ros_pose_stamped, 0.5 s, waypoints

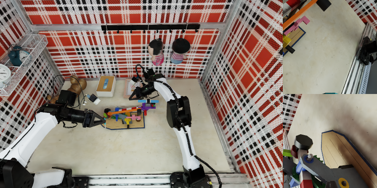R 442 -2 146, -13 84 -53, 49 -41 -77, 0. L 237 126 234, 8 -85 -52, -69 -42 59, 19. Camera -133 -64 879, 64 0 -77, -1 -100 -1
right_pose: {position: {x: 0.4418, y: -0.0022, z: 0.1455}, orientation: {x: -0.837, y: -0.255, z: -0.066, w: 0.480}}
right_gripper: {position: 0.0000}
left_pose: {position: {x: 0.2373, y: 0.1256, z: 0.2341}, orientation: {x: 0.816, y: -0.305, z: 0.214, w: 0.443}}
left_gripper: {position: 0.0191}

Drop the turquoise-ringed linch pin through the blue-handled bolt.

right_pose: {position: {x: 0.4417, y: -0.0021, z: 0.1457}, orientation: {x: -0.836, y: -0.256, z: -0.066, w: 0.480}}
left_pose: {position: {x: 0.2728, y: 0.1203, z: 0.2635}, orientation: {x: 0.735, y: -0.415, z: 0.313, w: 0.436}}
left_gripper: {position: 0.0000}
